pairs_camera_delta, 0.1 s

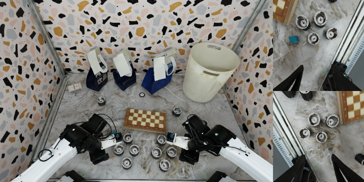R 211 276 740, -26 52 81, 37 -73 58, 70. L -148 272 735, 23 53 82, 36 74 -57, 70. Camera 868, 2 -63 -78

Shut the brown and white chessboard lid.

done
